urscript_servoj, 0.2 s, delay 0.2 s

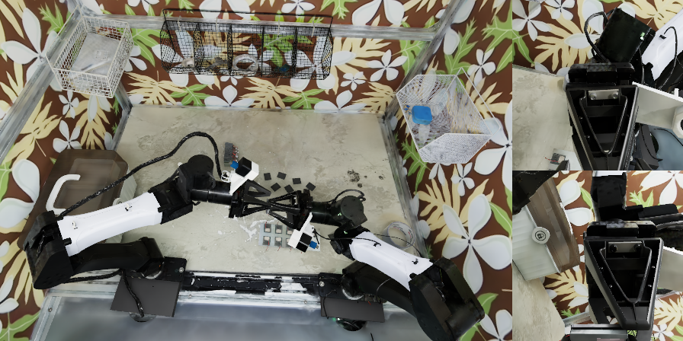R joints 35 58 13 61 -54 -61, 131 -39 265, -3 99 14, 29 -13 95, 28. L joints -51 60 39 8 37 -7, 140 -22 286, 2 -98 -18, -96 -7 25, 36. Camera -169 -16 926, 52 3 -85, 9 -100 2
servoj([0.6096, 1.0112, 0.2233, 1.0578, -0.9477, -1.0698]) # right
rq_move(176) # right
servoj([-0.8918, 1.0433, 0.6849, 0.1482, 0.6396, -0.1228]) # left
rq_move(153) # left

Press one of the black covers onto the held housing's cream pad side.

servoj([0.5986, 0.9985, 0.2265, 1.0747, -0.9293, -1.0694]) # right
rq_move(212) # right
servoj([-0.8715, 1.0197, 0.6609, 0.1287, 0.6754, -0.1184]) # left
rq_move(151) # left
